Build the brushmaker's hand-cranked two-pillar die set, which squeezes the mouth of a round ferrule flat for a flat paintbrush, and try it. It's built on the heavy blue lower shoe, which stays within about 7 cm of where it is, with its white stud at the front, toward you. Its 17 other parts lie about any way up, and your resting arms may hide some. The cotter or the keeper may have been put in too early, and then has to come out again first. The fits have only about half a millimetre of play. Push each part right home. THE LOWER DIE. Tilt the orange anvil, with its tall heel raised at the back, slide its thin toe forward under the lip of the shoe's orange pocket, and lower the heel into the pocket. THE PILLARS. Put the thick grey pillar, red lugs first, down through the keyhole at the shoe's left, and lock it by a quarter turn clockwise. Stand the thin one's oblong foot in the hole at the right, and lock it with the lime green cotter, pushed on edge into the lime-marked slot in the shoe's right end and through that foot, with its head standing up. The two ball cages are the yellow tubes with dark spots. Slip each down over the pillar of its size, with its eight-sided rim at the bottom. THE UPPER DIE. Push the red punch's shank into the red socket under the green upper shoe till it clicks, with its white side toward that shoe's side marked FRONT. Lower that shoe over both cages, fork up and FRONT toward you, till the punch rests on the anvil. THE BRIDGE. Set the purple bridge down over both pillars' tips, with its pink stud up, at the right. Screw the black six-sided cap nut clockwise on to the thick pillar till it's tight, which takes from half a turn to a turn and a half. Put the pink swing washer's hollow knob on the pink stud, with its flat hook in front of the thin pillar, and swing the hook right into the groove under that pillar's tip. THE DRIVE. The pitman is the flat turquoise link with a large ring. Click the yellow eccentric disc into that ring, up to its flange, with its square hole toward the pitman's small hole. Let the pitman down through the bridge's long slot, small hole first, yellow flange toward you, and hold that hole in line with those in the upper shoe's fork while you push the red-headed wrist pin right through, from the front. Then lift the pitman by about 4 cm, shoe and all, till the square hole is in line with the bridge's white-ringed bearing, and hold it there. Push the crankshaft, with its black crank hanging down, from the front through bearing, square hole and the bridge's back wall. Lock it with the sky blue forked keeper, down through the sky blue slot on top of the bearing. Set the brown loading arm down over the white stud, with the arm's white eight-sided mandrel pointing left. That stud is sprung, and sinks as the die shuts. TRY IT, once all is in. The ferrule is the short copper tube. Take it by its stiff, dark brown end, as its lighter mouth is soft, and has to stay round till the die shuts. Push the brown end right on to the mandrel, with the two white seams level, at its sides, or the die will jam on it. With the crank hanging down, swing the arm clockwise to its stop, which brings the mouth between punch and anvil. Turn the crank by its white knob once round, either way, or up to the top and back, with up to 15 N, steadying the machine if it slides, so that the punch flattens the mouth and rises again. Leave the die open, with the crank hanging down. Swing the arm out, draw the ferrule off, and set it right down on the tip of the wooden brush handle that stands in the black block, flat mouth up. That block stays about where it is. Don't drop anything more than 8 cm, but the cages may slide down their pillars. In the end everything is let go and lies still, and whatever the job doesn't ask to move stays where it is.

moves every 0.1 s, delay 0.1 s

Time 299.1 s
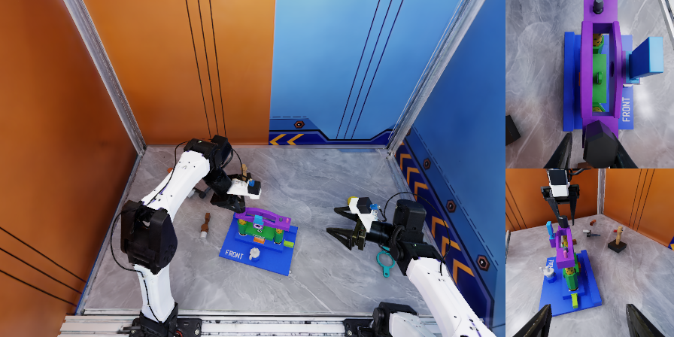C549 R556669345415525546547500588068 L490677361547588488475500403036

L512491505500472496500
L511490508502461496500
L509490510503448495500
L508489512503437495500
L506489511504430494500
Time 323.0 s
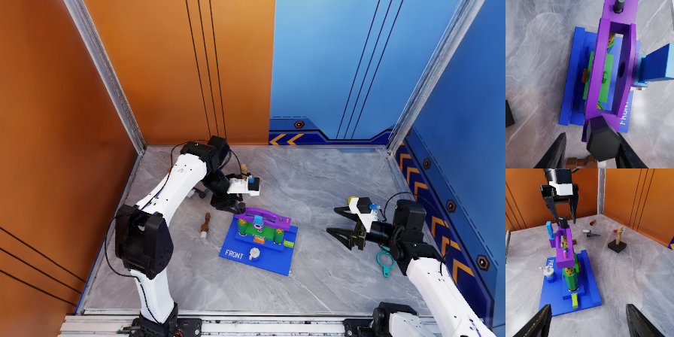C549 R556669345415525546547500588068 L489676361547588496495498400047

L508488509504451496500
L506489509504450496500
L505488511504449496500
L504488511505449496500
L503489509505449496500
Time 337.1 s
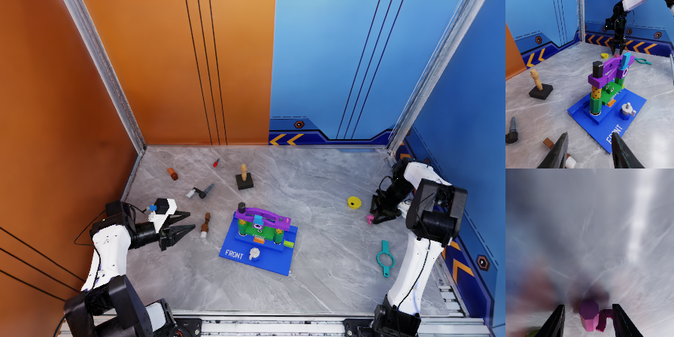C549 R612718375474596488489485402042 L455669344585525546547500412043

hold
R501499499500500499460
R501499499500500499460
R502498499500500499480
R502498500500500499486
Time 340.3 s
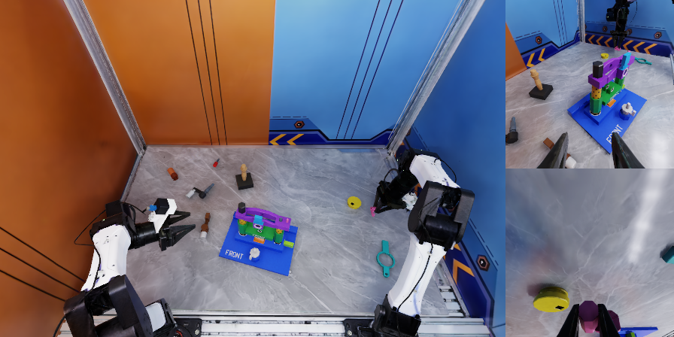C549 R611706377473596496499496400015 L455669344585525546547500412043

R474497520535462510490
R473496523538461509490
R473494524540461507490
R473492523542461505490
R472490521543461503490
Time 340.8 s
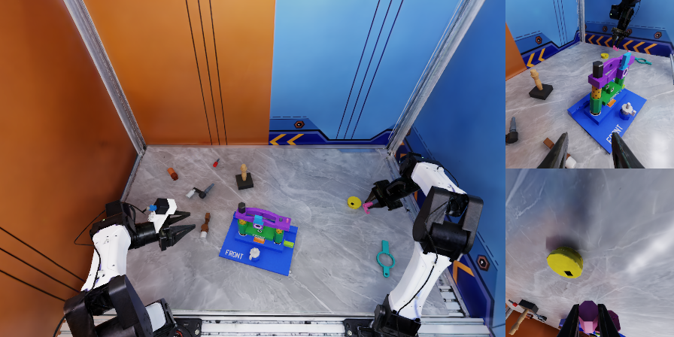C549 R603704380460590516537532413015 L455669344585525546547500412043

R471489519544461502490
R471487517545462500490
R471487514547462499490
R471485511548463498490
R471484509549463497490
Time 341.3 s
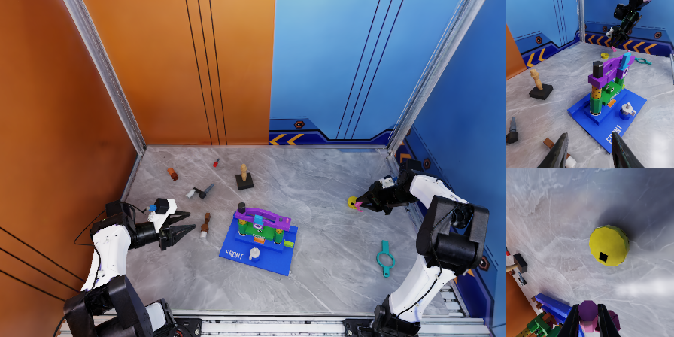C549 R594701381449578535564562455015 L455669344585525546547500412043

R472483508550464495490
R472483505551464494490
R472484502552465493490
R472484499553466493490
R472486495554467492490
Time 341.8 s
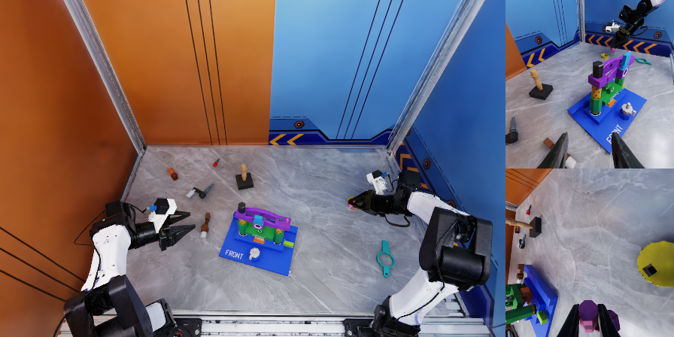C549 R585698379437562547575565514015 L455669344585525546547500412043

R472486493555468492490
R473488490555469491490
R473490487556470490490
R475495485554473490490
R476499483552475491490
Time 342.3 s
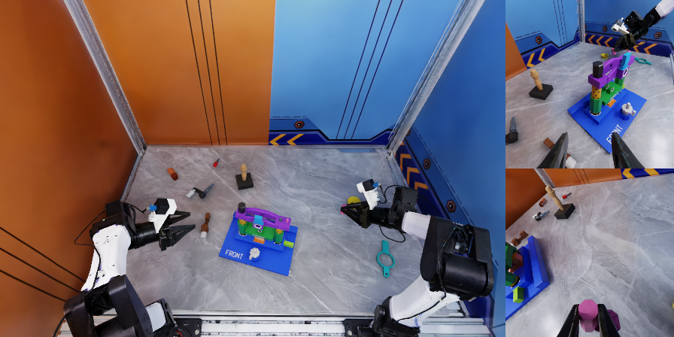C549 R577699373426542553567536565015 L455669344585525546547500412043

R479508482545479492490
R481517481538482494490
R485527484525487497490
R489530487516491499490
R492523492510493501490
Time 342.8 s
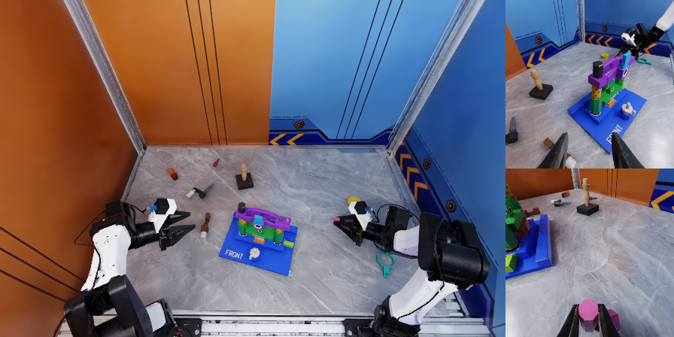C549 R571707366420530552556505583015 L455669344585525546547500412043

R492518492506494502490
R493509493506495502490
R493504493505495502490
R493501493505495502490
R493501493504495502490
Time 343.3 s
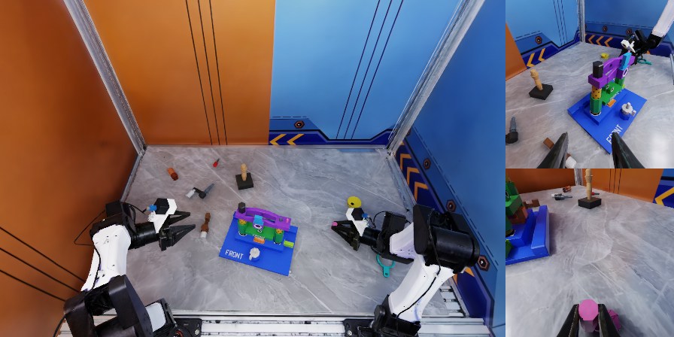C549 R571713365420529552555502584015 L455669344585525546547500412043

R493502492504495502490
R493502492503495502490
R494502493503496502490
R495500495502497501490
R497499498
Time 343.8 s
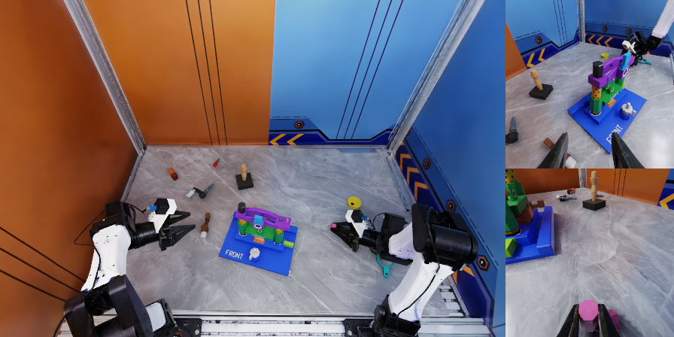C549 R570714364418527550552501585015 L455669344585525546547500412043

hold
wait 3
R501502501
R501503501
R501505501
R501506501
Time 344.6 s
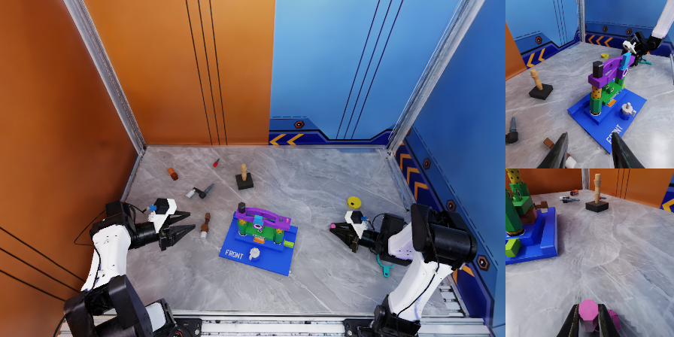C549 R569713363417526549551500586015 L455669344585525546547500412043

R501504501
R501502502
R501501502
R501501502
R501501502
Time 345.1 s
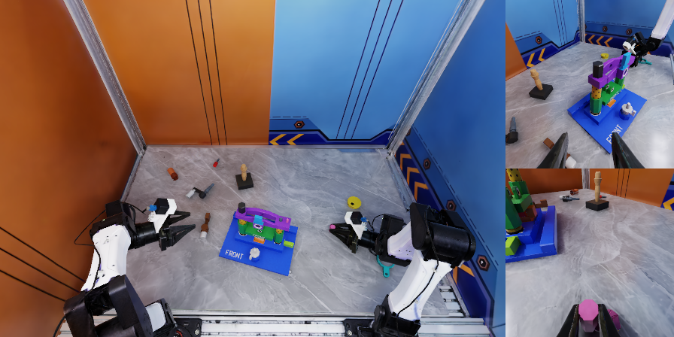C549 R569714363417526549551500586015 L455669344585525546547500412043

hold
hold
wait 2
R501500501500500500523
R500501500500500500523
R499502497499499500520
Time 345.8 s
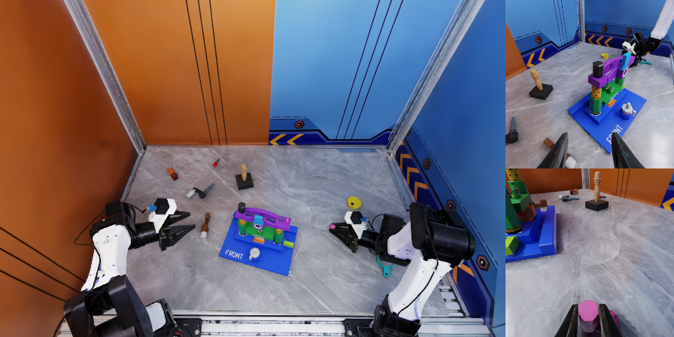C549 R569715364417526549551500586027 L455669344585525546547500412043

R498503495
R502503488497498501500
R507502481496497502500
R515497476495498503500
R521490474495499503500
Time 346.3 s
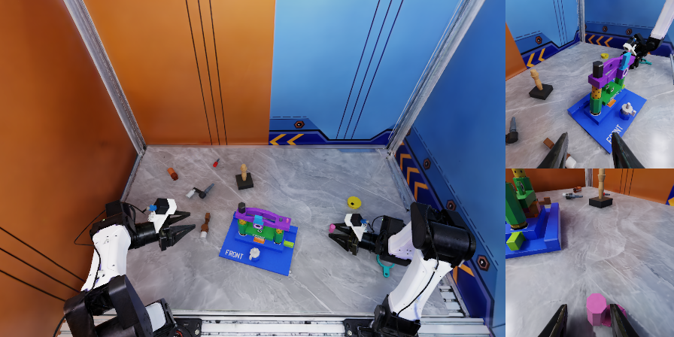C549 R570716361416527547549501587038 L455669344585525546547500412043

R520483478491500503500
R515477482487500503500
R507475484477500504500
R503478484468501504500
R498484483458503503500
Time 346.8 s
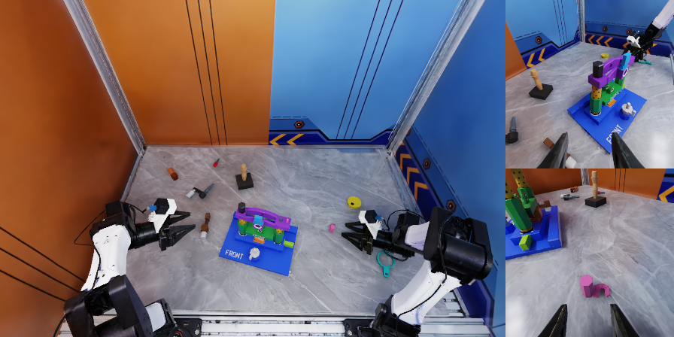C549 R579709359417531546551510586038 L455669344585525546547500412043

R494489482452505501500
R491493480448507499500
R489495481448508497500
R491497481449510495500
R493498482451512493500
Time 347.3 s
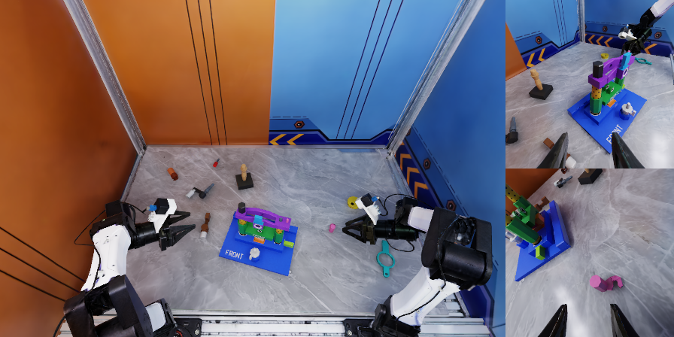C549 R577705358419551529555547569038 L455669344585525546547500412043

R494499482453515490500
R495499482455516488500
R496500483458518486500
R498499485460520484500
R500499486462523482500
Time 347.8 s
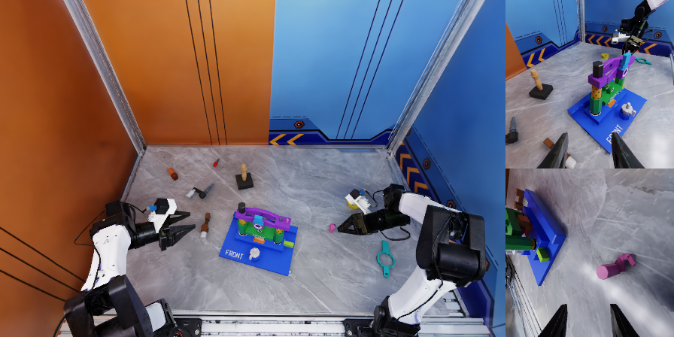C549 R574706356430570510569565532038 L455669344585525546547500412043

R501498488464525480500
R503498489466527477500
R503498490468529475500
R505498492471532473500
R506498492473535472500
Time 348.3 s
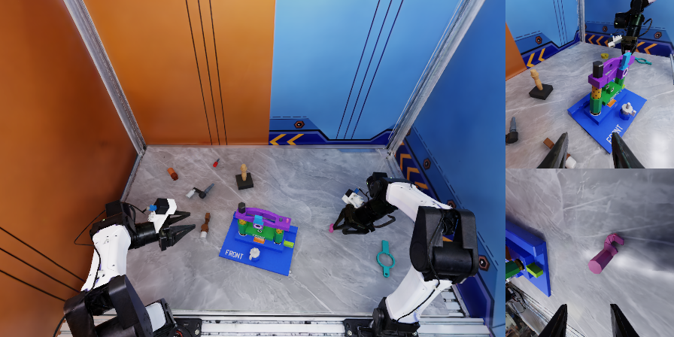C549 R572705355449586497586550489038 L455669344585525546547500412043

R507498493477537470500
R508497495480539469500
R509495496484541469500
R510494498488542468500
R510491499494544468500
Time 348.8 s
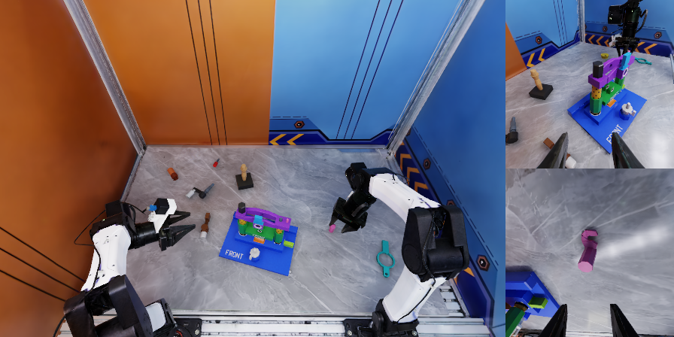C549 R570703357477597492583516447038 L455669344585525546547500412043

R509489501498544468500
R508488503503543470500
R508487505507542472500
R508489504509537475500
R507489504510533478500
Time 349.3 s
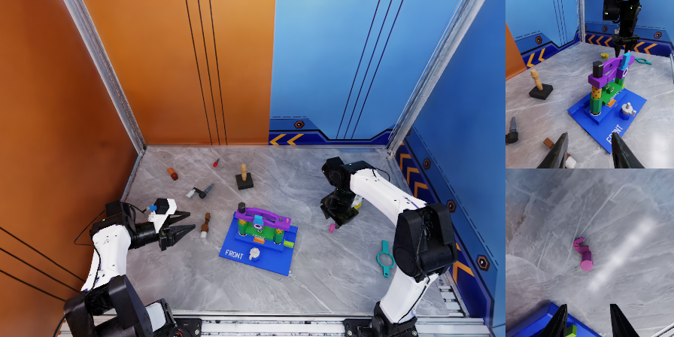C549 R567700360504600499554497416038 L455669344585525546547500412043

R507492504510527482500
R507494504509522485500
R509499500506516488500
R508503499504510490500
R509502498502506492500
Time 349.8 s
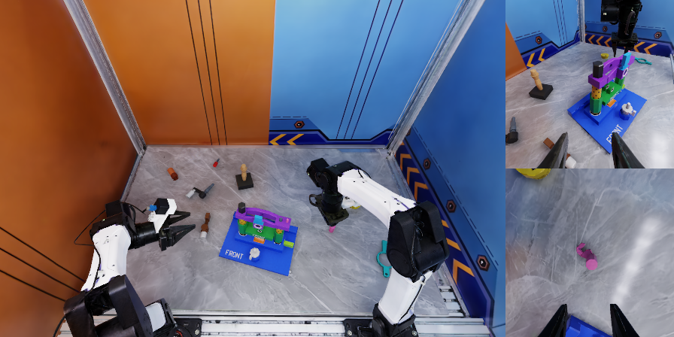C549 R565698361518598505531500405038 L455669344585525546547500412043

R510502498501504493500
R511501497500503494500
R511501496500503494500
R511501496500502494500
R511501496499502494500
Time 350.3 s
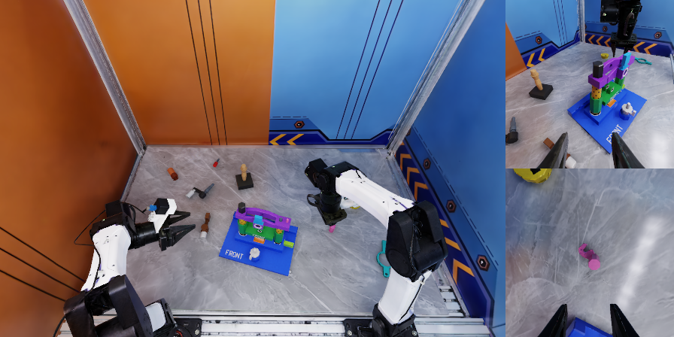C549 R564699362519598507527502404038 L455669344585525546547500412043

R509501496499501495500
R507500497499501496500
R505500496499501497500
R503500496
R501500497
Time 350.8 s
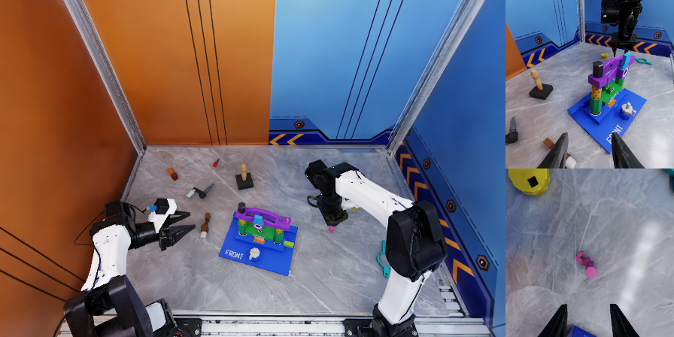C549 R566699362524597507526501403038 L455669344585525546547500412043

hold
hold
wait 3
R499506504501498501500
R499511508502498502500
R501522510502497502500
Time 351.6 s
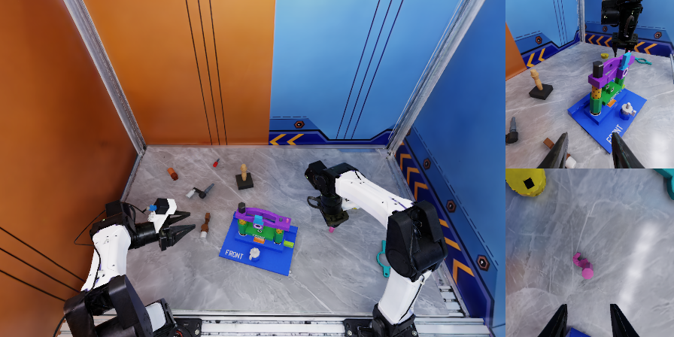C549 R567700361525597506525500403038 L455669344585525546547500412043

R503529512502497502500
R505531510502497501500
R506528510502498502500
R505522511503499502500
R505518511503499502500
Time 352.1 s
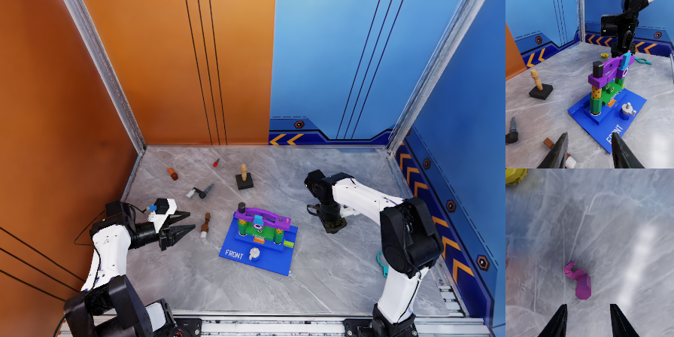C549 R568709360526597505527498404038 L455669344585525546547500412043

R504516509
R505515506501499501500
R504510505
R502505506
R501502506
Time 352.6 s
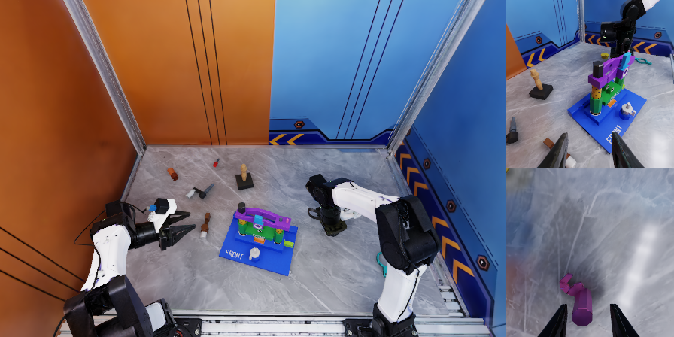C549 R570715361526597505527498404038 L455669344585525546547500412043

R502501506
R502501505
R502501505
R501501504
R500501503
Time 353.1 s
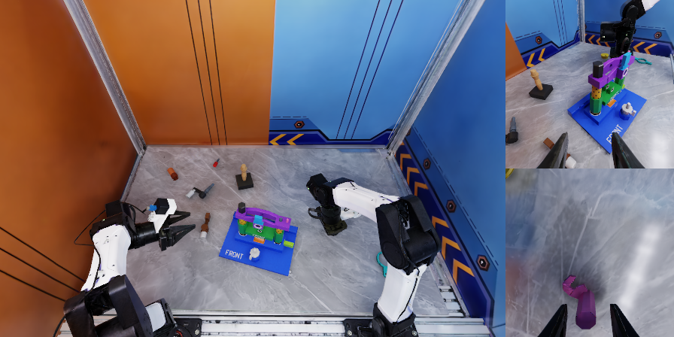C549 R570716362525597506527499404038 L455669344585525546547500412043

hold
hold
hold
hold
hold
R500500499500500500462
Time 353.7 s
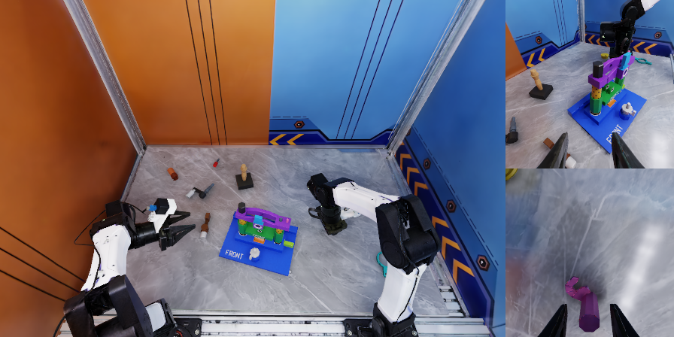C549 R570716362525597507528499404038 L455669344585525546547500412043

R500500499500500500462
R500500500500500500484
R500500499500500500486
R500500499500500500486
R500500499500500500486
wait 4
R501493497498500500490
R502486494497500499490
R502476493496498499490
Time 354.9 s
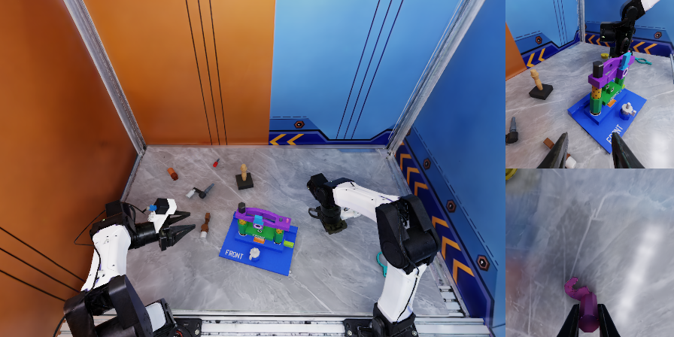C549 R570716362525597506528499404015 L455669344585525546547500412043

R500465495496496500490
R491457502497485503490
R483452506497475505490
R475452507496464506490
R470454507495456507490
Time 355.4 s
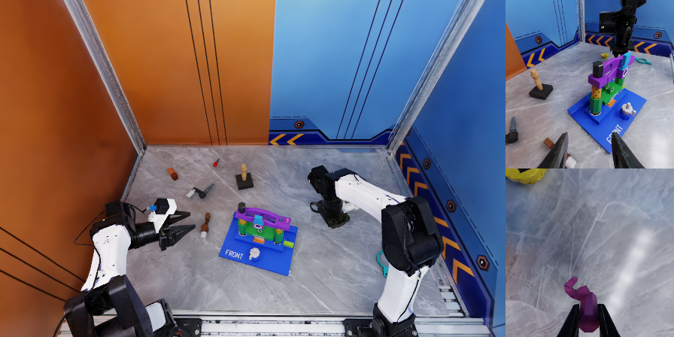C549 R569706363523597505540495409015 L455669344585525546547500412043

R465456504495451507490
R464457503495448507490
R464459501497448506490
R464461500498447506490
R464464497498447505490
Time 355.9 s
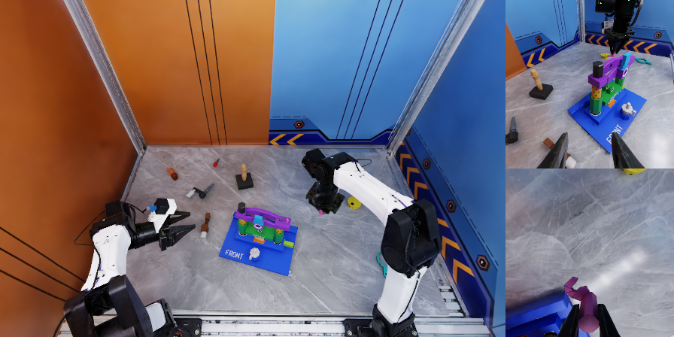C549 R558693367512599510580497440015 L455669344585525546547500412043

R464464496499447505490
R463466496501447505490
R464469494501447504490
R464471492502447504490
R465471492503447504490
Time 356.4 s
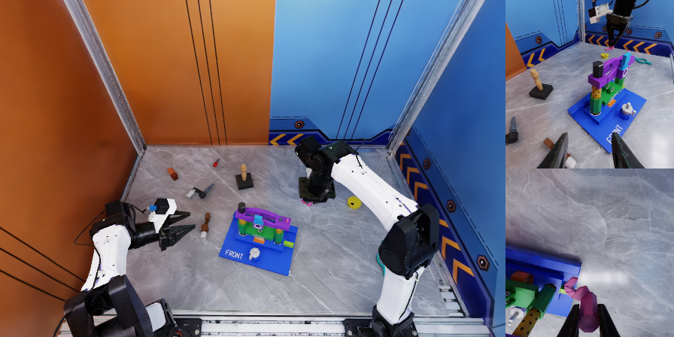C549 R545679367497599515600502504015 L455669344585525546547500412043

R466471489504447504490
R466471487505447504490
R467472484506447504490
R468473483507447504490
R471475480507448504490
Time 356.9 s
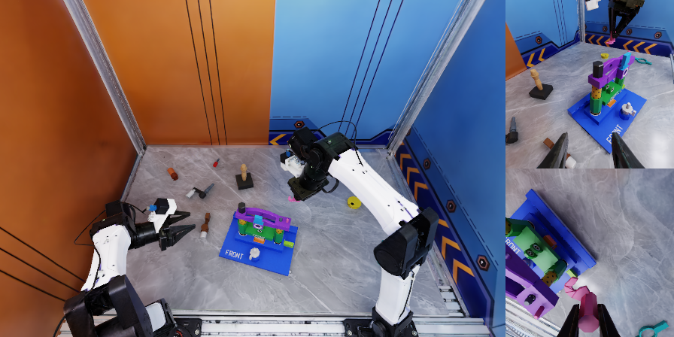C549 R535669364486598516583502556015 L455669344585525546547500412043

R472476479507449504490
R475479476506452504490
R477482475505454504490
R483490473503461503490
R488494472501466502490
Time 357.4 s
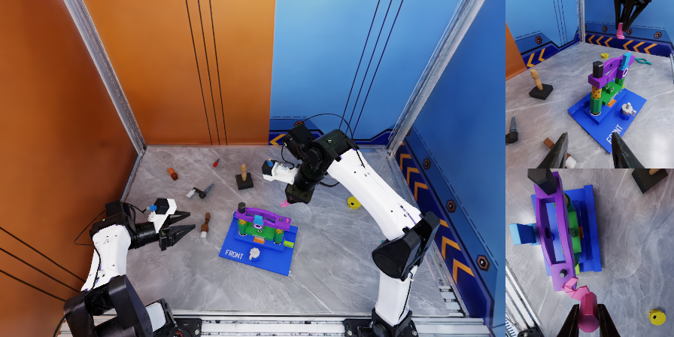C549 R527662357477597512538498592015 L455669344585525546547500412043

R493504477499478502490
R497509481498487502490
R498509485499493503490
R495504490501496505490
R492495494502497507490
